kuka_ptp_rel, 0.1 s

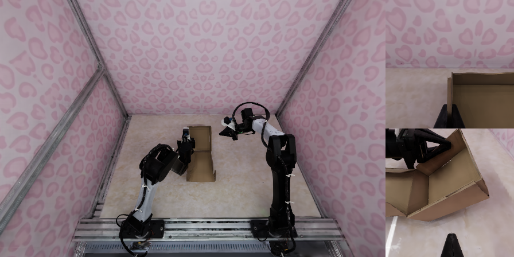R joints 6 134 110 -47 -58 -68, 483 -106 114, 7 86 -50, 100 -9 -2, 0. L joints -32 126 52 70 -31 -2, 489 106 107, 100 0 -7, 0 -100 1, 5. Camera -113 73 892, 63 0 -77, 0 -100 0

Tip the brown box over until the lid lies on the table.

L: PTP_REL {A1 -0.02, A2 0.10, A3 0.03, A4 0.18, A5 -0.13, A6 -0.01}
L: GRIP(3.7)
